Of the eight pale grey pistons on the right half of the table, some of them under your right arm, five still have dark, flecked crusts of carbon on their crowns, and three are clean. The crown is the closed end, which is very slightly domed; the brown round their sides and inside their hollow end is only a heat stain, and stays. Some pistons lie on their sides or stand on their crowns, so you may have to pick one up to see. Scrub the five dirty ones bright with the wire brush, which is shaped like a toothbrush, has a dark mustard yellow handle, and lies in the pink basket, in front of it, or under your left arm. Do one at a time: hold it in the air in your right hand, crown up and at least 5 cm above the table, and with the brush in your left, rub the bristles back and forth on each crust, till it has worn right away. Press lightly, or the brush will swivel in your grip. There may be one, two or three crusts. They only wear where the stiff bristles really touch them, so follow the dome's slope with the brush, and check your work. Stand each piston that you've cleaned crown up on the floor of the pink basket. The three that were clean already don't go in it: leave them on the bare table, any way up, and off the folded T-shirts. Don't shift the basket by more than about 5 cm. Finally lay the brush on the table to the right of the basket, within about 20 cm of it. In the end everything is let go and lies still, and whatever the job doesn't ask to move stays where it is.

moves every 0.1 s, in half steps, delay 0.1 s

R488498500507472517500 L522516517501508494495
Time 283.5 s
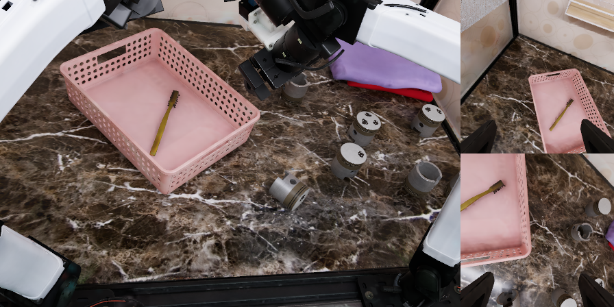C550 R547627405494586551574470560089 L474587381468560573585485550089

R478496499513446534500 L543534537503518490495
R528512478514430541500 L558574547495524491488
R564506467515424549500 L563598550491528493490
R592512455517422549500 L563610550489528494487
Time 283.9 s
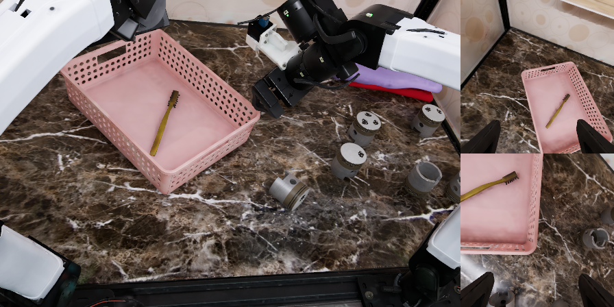C550 R554635402477585547565478573089 L479596385474563573588484545078

R591518449517418549500 L565616554486528496491
R590530443517418547500 L566618557486528498487
R592540437516418543500 L566618559486528498491
R595542431514422543500 L564618556486526498486
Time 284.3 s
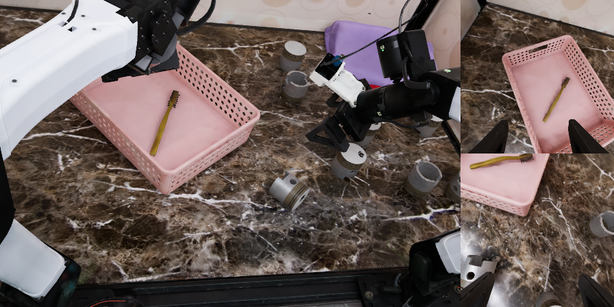C550 R578644396450578538548488587089 L488617392483572567593489534062

R596542426512426542500 L565618554486526498491
R605546459501450545500 L563620552486526498487
R615548491491476547500 L563622550486526500491
R570516505496486540500 L556628543481524503486
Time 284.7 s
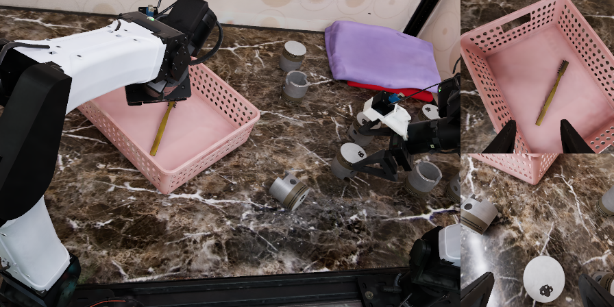C550 R601657392432569525532497595089 L496639398490580560597494524045

R518484499508486528500 L549632536479520507491
R476464484511484518500 L531588523485514504495
R474466484504490517500 L520540513494508501500
R477470488500494514500 L515498510502506498500
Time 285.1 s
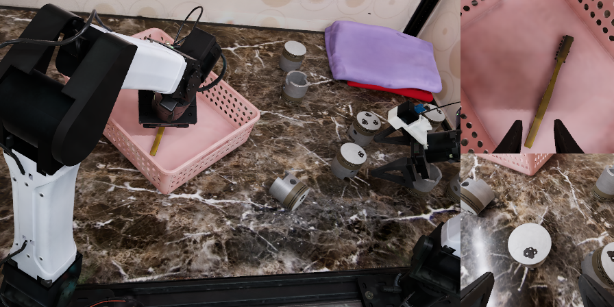C550 R610660394426563523529499596089 L501659403491586550599501517034

R479472491500496514500 L511488510504504499500
R483476493499498510500 L509490507
R489484492497500508500 L507490505
R495490495 L507492505
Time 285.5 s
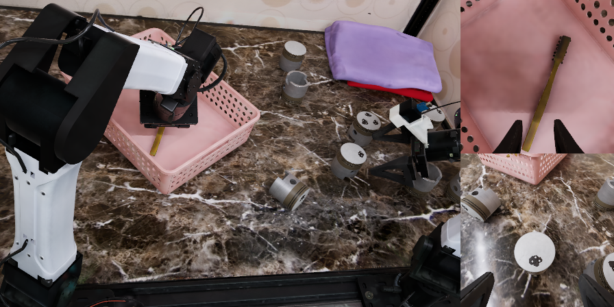C550 R608658393422559522527499596089 L501659403492586550599500516034

R498496498 L507492505
L507492505
L505492505
L502496502
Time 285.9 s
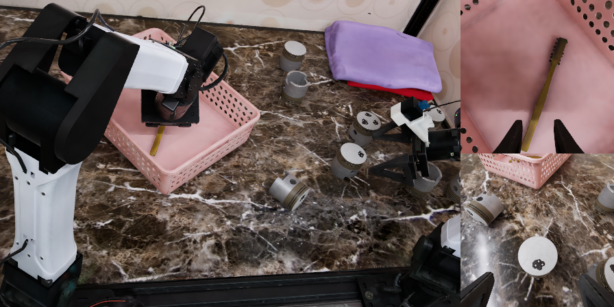C550 R607656393421558522527500596089 L502659404492586551599500515034

hold
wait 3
L505482531527498498500
L512462565553498496500
L509474560565498498500
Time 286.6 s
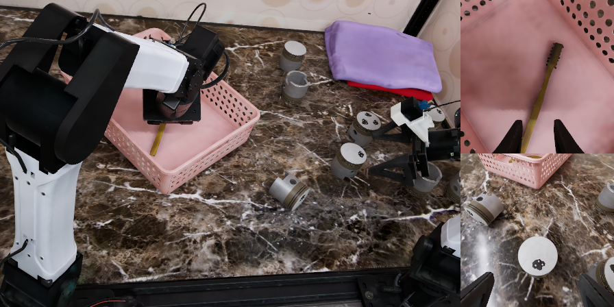C550 R607656393421558522527500596089 L503658406494583555599498514034

L502488543566498502500
R506502513505502497500 L491518517552498506500
R510504526507506495500 L487538504539498508500
R502518539511508494500 L487546504525496508500
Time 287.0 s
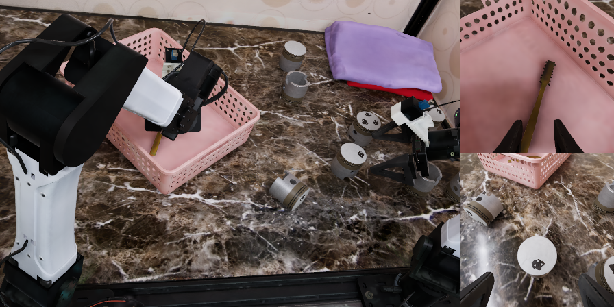C550 R607656393421558523528500596089 L504661409494568573599496511034

R489530545513508494500 L487556504513496508500
R462552527507502497500 L487544504507496505500
R441568505500496502500 L488532502506496503500
R446570494495496503500 L486526498504496503500
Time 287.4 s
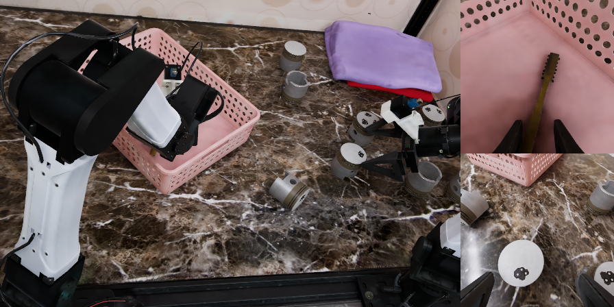C550 R604660397423559526528495596089 L504669409493563577599498511034

R462568494493498503500 L483530493499496504500
R484554496493502503500 L481530491497496506491
R493544495495502503500 L481526489497496506491
R497532493496502501481 L481522489497496506495
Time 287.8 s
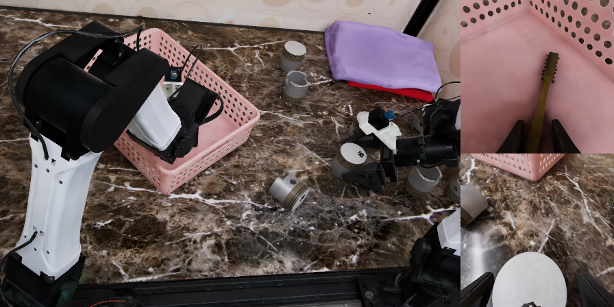C550 R598668396422559522526498596089 L504670410493562578599497511028

R495524491496500501481 L481520489499496506500
R495518491496500501489 L481522489497496506500
R495518491 L481522489497496506500
R496516489 L483518491497496506500
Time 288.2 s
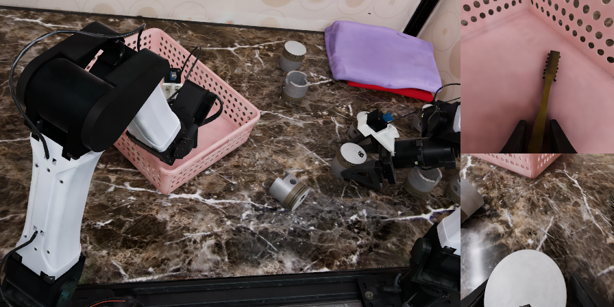C550 R598670397422558523527498596070 L504670409493562578599498511026

R496516489 L489514492
R496514489496500501460 L491514491497498504474
R497510493498500502460 L493514491495498503474
R498504498500500500460 L497512491494500501490
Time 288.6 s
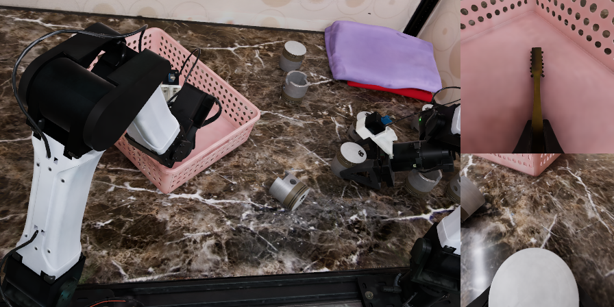C550 R597671396422558522527500596055 L503671409490561579599499513010

R500504498500500500460 L497512491494500501490
R490476474486496502460 L495508481485504506490
R479448452473494504490 L492502471478510511490
R466404471482492501490 L494466473478512509490
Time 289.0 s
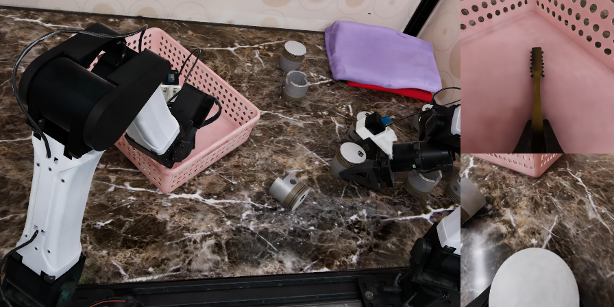C550 R597671394421558520526503596055 L503671409490561579599499513010

R461364504498494498490 L498434475481516507490
R431364514512494498490 L502404488488516502490
R405386498510492498490 L508380503496514497491
R378426463502490498490 L512362516505514493491
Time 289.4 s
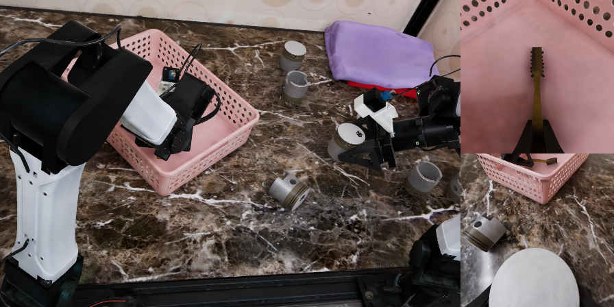C550 R587654393420558515519501598055 L501666403490570571600507507010

R369452454500492498490 L514356516507514491491
R366466449502494500490 L522358513507522491491
R365464457506494501490 L532356513507530491491
R364460465510494503490 L536354499510546489491
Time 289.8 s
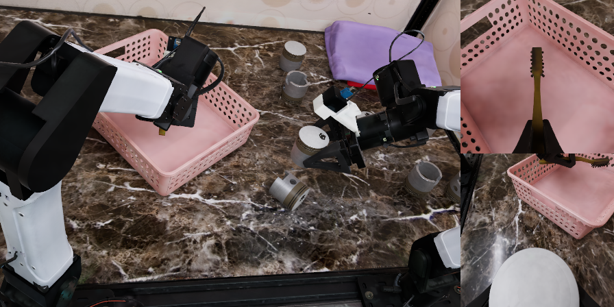C550 R564649380420560500504505600055 L502650404497571570600505499010

R361454469511494506490 L537352483512560486491
R360454461511488508490 L523380453510572485491
R359454456511482510490 L516404432510580485491
R399452487513490510490 L513434415508586489491
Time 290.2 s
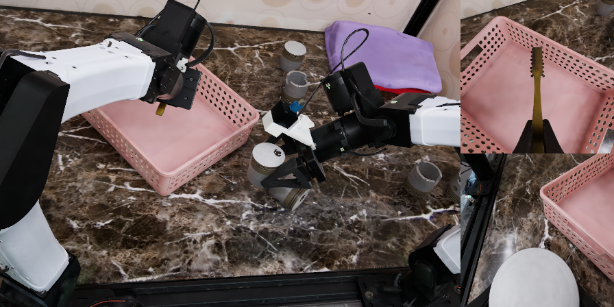C550 R543649366423562487489507599055 L503636400517571568597501475010

R439450517514502514490 L511462399505588493491
R472452536516510515490 L512472395503590492491
R480456537516510515490 L512468395505592491491
R483458534516506513490 L510462394510592489491
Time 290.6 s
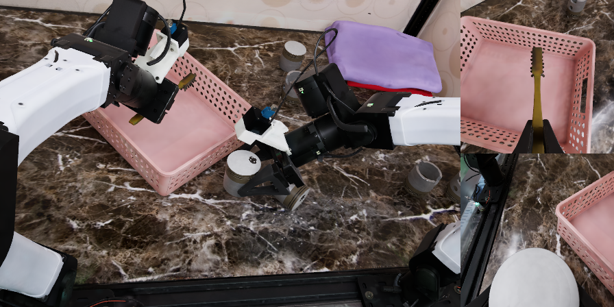C550 R535648362424562483485508599055 L500634387541573554582497443010

R483458532514506512490 L510462392512592490491
R484460526512504512490 L509462388512592490491
R489466521511504510490 L509460390514590490491
R494478511507502507490 L507448402516586488491
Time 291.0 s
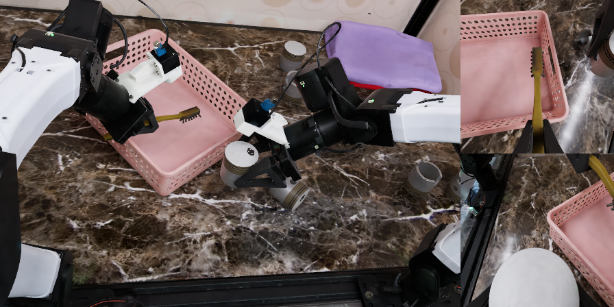C550 R533645365421561487486503599055 L496635372559575532555493417010

R499486504 L505440416518580487491
R500492502 L503444442517564484491
L502450460517550484491
L508456475515534484491
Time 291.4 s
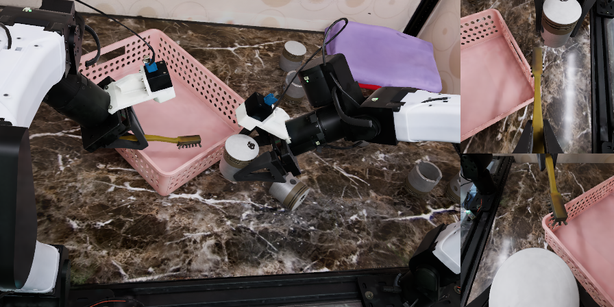C550 R532643366420559489487500599055 L493632362567574511525493403010

L512456486514520486491
L515456494514512486491
L514456500514506488491
L514458504514504488491
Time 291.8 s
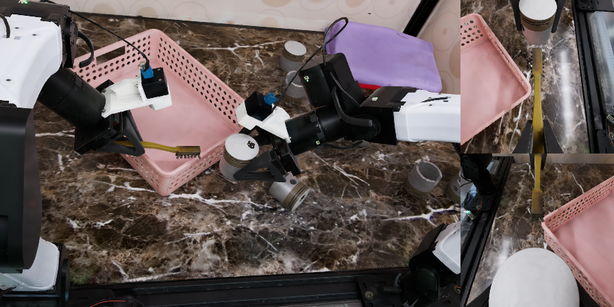C550 R532643366420559490487500599055 L493632359569573504514493401010

L513458506514502488491
L512464504512502488491
L508474501507500491491
L504486501505500495491
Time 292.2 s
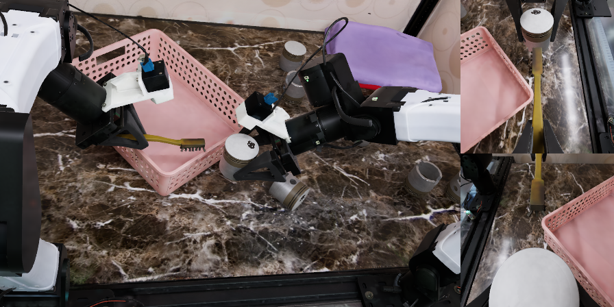C550 R532643366420559490487500599055 L494628360571570507512497401010

L502494500
hold
hold
hold
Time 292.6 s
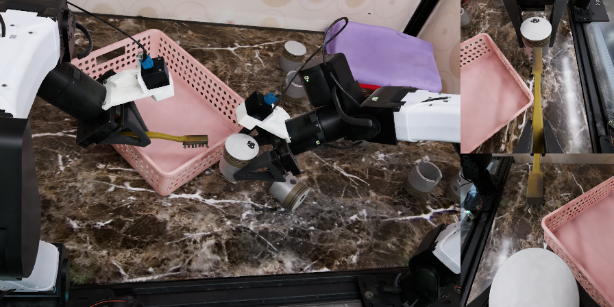C550 R532643366420559490487500599055 L495627359573568508512498401010

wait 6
L497490518495484509491
L495476534489470517491
L533466537494476523491
L570464533498488528491
L601476525502500525491
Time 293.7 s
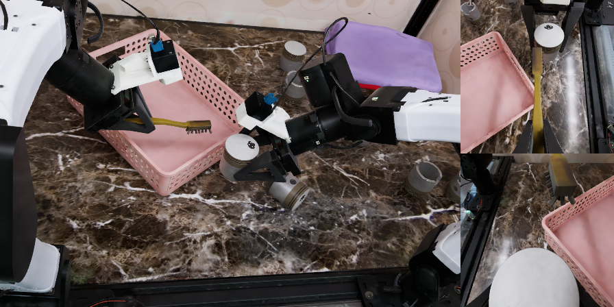C550 R532643366420559489487501599055 L498622363568572511519497402010

L607484530507504521491
L579518524501500518491
L553544512498500516491
L521542509498494512491
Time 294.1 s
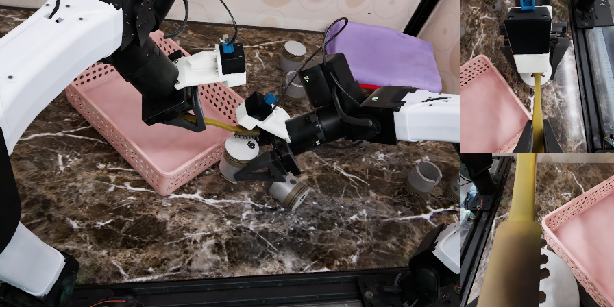C550 R532643366420559489487501599055 L515618362563578505509499400010

L506534511499494510491
L502526512501496508491
L502522510501496506491
L505520509501498506491
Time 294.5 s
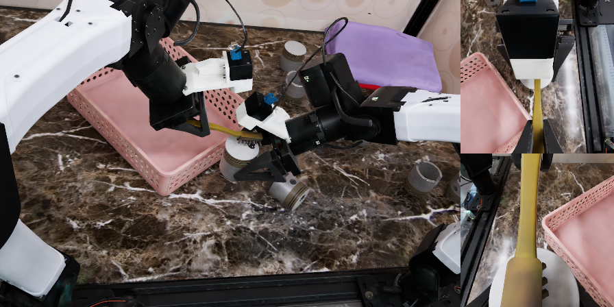C550 R532643366420559489487501599055 L516620362561579506512498401010

L505520509
L503518507
L499514506
L500508502
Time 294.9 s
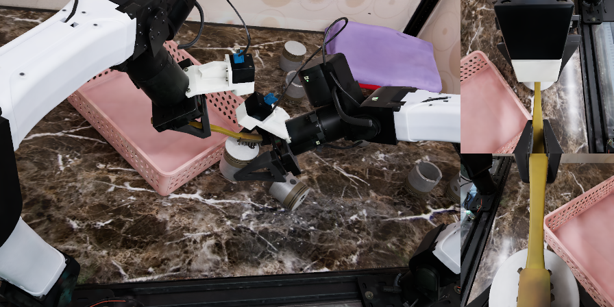C550 R532643366420559489487501599055 L517622363559581506512499401010

hold
hold
hold
hold
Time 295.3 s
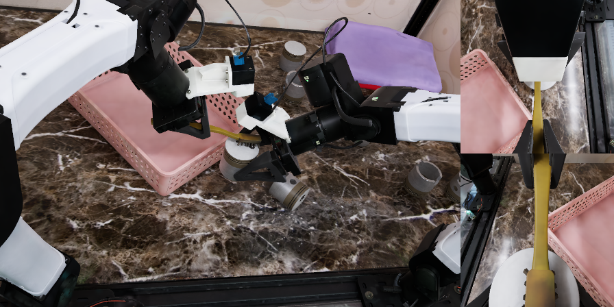C550 R532643366420559489487501599055 L517623363558581507513499401010

R499502496 L497512493494498501491
R497500493500498500490 L492524489488496502491
R495500491 L481528493486490502491
R493498491502496502490 L470530499485484504491
R492496497 L479524491491496507491
R492494499 L491520480499508510491
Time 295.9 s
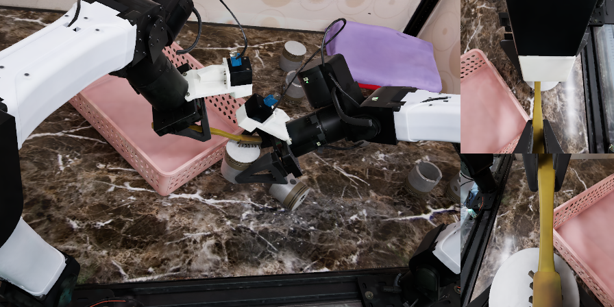C550 R533644366421560488487502599055 L517625364561579506514497401010

R492494499 L500520472500516512491
R494494501503498505490 L505520466500520512491
R492492501505498505490 L489520476494504511491
R490492499505498505490 L473520492486488510491
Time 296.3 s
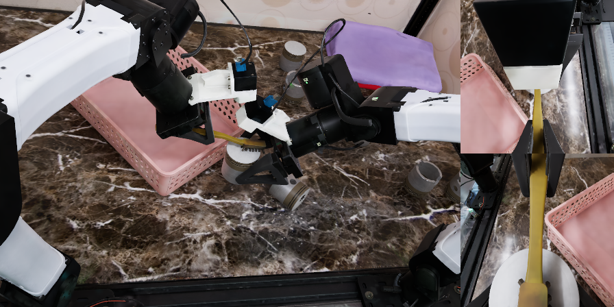C550 R533644365421561488487503599055 L519625362561579505509499400010

R488492498505498505490 L461520504485480508491
R488492496505496505490 L454518509484476510491
R488492498505496505490 L468520497492490511491
R490492499505498505490 L485520481498508512491
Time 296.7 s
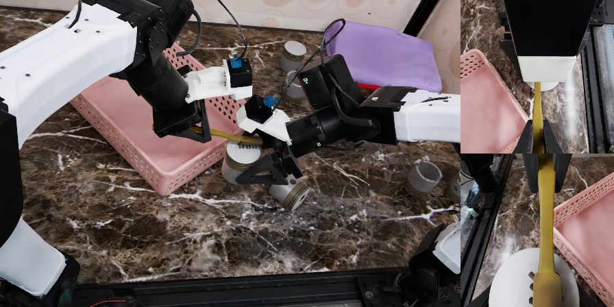C550 R533644365421561488487503599055 L517625364561579506514497401010

R490492500505498505490 L499520469498516512491
R490492502505498507490 L503518464498520512491
R490492502505498507490 L492520474492504511491
R490490500505498507490 L473520490486488510491
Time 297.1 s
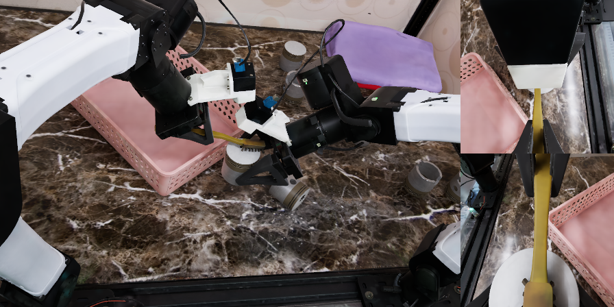C550 R533644365422561488487503599055 L519626363561579505510499400010

R488492498505498505490 L461520502484480510491
R488492498505496507490 L454520507484476510491
R490492499505498505490 L466520497490488511491
R491492503505498505490 L485520481494502511491
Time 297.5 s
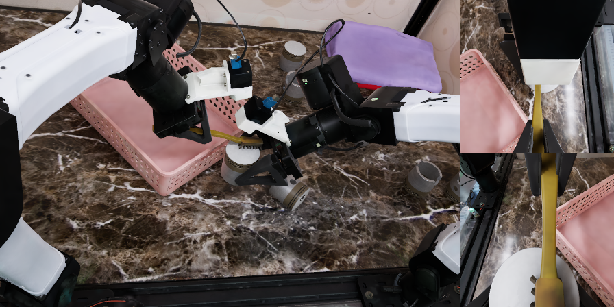C550 R533644365422561488487503599055 L517626364561579505514496401010

R495492509505500505490 L498494488503508509491
R498492516505502505490 L502470502510506503491
R496490516505502507490 L477464490510512501491
R494492511505502505490 L455462479507518497491
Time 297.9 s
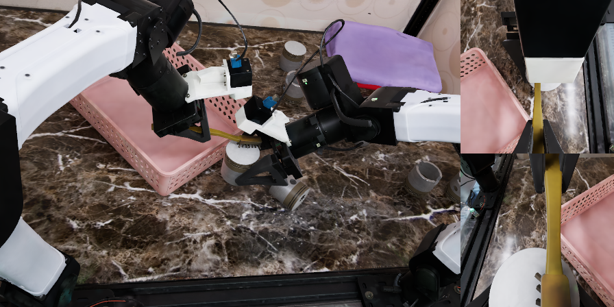C550 R533644365421560488487503599055 L517625364560580506514497401010

R497496508 L433470472508520487491
R499498506 L426470467510522477491
R499498506 L414492469506510471491
R499498506 L405522470497498469491
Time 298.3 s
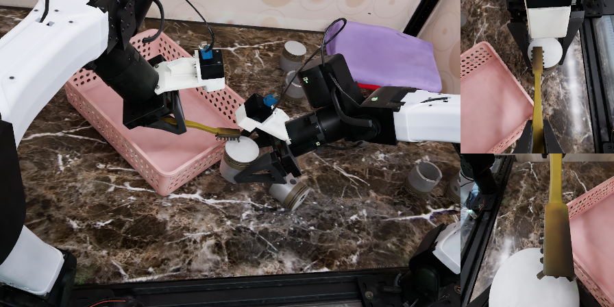C550 R532643365420559488487501599055 L505623364563577508511501401010

R499500504 L437522472494498475491
R501500504 L480502475499506482491
R501500504 L511484479502512484491
L513484484500508488491
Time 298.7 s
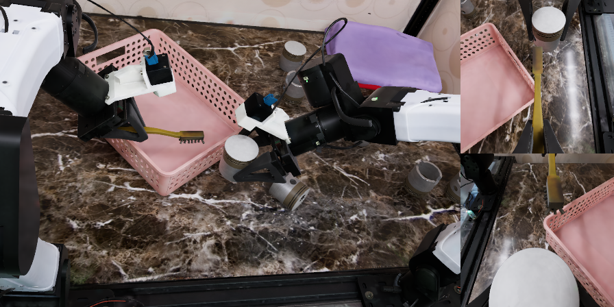C550 R532643366420559489487501599055 L494627362568573510516499401010

L510486485498506490491
L510488485498504490491
L508490487497502491491
L505492491
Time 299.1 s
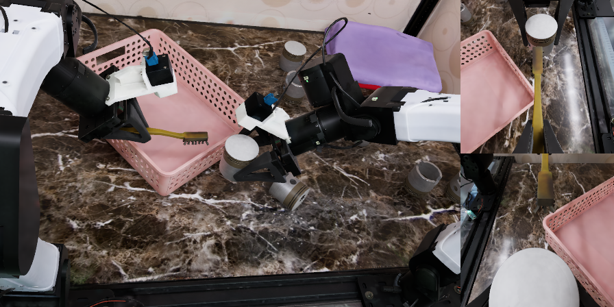C550 R532643366420559489487501599055 L495626361571570508513499401010

L503494494
L500498498
L498498500
hold
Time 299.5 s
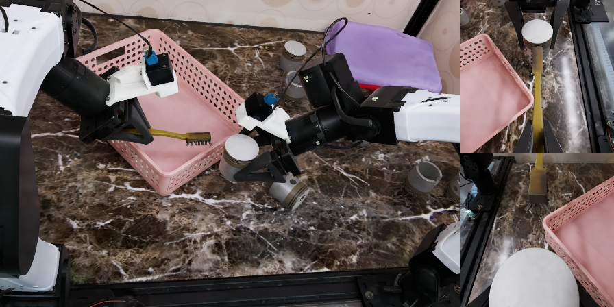C550 R532643366420559489487501599055 L496626360572569507512497401010

hold
hold
hold
hold
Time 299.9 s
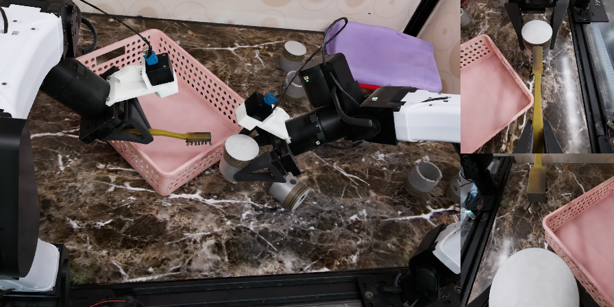C550 R532643366420559489487501599055 L496625360572569507512497401010

R494502529500506500490
R487500559500512500490
R473500611500526498490
R460508646498534498490
R440520653499540496490
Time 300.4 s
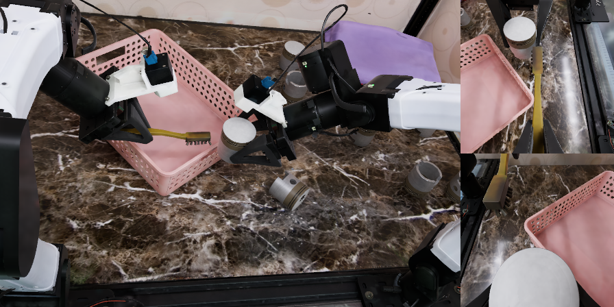C550 R530641377419559496495499600055 L495625360572569507512497401010

R428530645497542495490
R407542617495538495490
R394552599493538495490
R383562579493534495490
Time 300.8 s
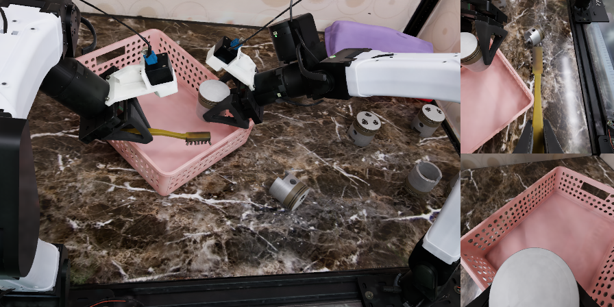C550 R519645400422561512515499599055 L495625360572569507512497401010

R376568568491534493490
R379572567491536491490
R383576565491536491490
R386580562492536489490
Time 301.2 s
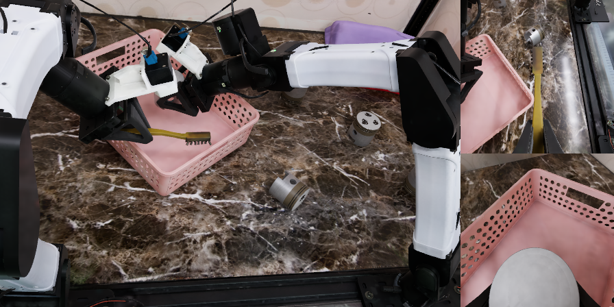C550 R499652412425563522528499596055 L495625360572569507512497401010

R388586558490534488490
R384574557496526497490
R383562551501520506490
R427572527500514502490
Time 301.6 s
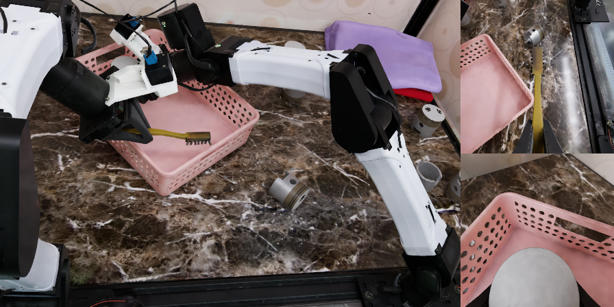C550 R478658424428561533540498592055 L495625360572569507512497401010

R469586505495510495490
R500592488490506488490
R504582488491504491490
R502570488491504493490
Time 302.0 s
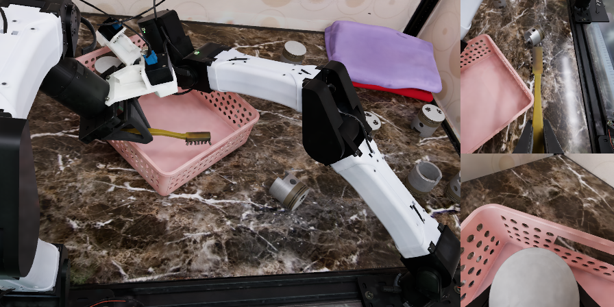C550 R472663427428560536544498590055 L495625360572569507512497401010

R500566488493504493490
R500564488493502493490
R500564488493502493490
R500562486493502493490
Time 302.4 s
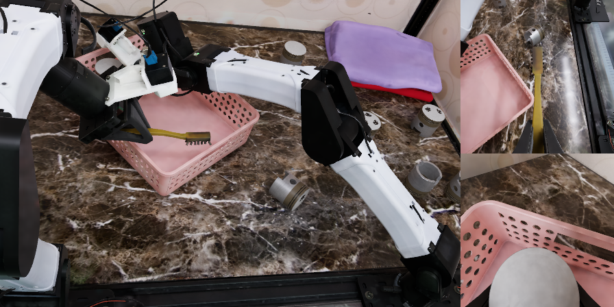C550 R472664427429560536544498590055 L495625360572569507512497401010

R500560488493502493490
R500552488495502495515
R498536490497500495515
R497512493498500500513
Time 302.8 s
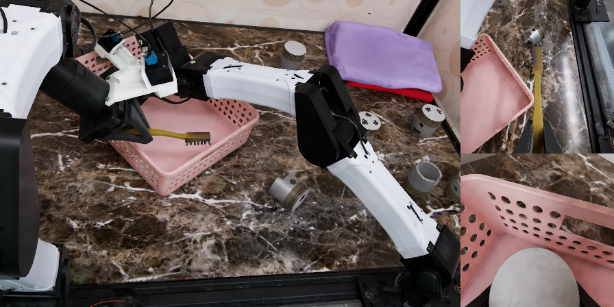C550 R473671426431563535545500589062 L495625360572569507512498401010

R496498497
R498460502503500505500
R498426502505498507500
R533396481503496505500
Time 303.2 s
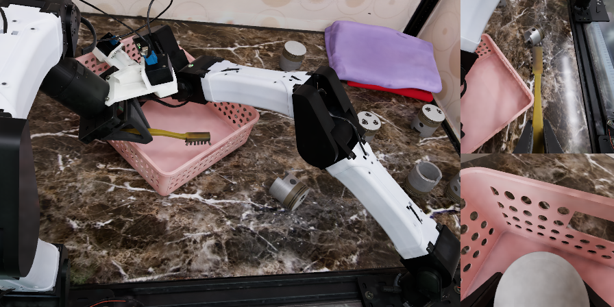C550 R472671425430563535545500589069 L495625360572569507512498401010

R570364462502494502500
R601330450505490505500
R602298457512486516500
R614320467513484518500
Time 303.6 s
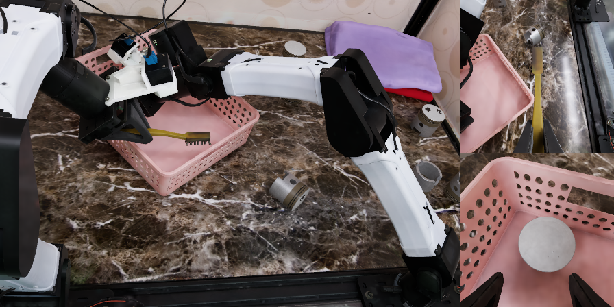C550 R483662417433567531543501590069 L495625360572569507512498401010

R633364480512484516500
R653428489509484509500
R661466492505484505500
R661484492503482505500
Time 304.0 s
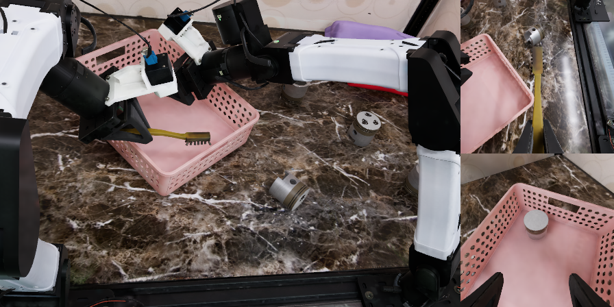C550 R506645414428562531540500592069 L495625360572569507512498401010

R657484491505480505500
R655478489507478507500
R654478485507476507500
R653480479507476509500
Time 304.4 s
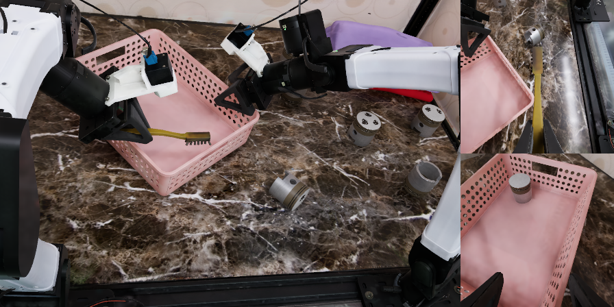C550 R534649416429564529538501592069 L495625360572569507512498401010

R654488473503476507500
R653496464501474506500
R652500460499474506500
R650500456497474506500
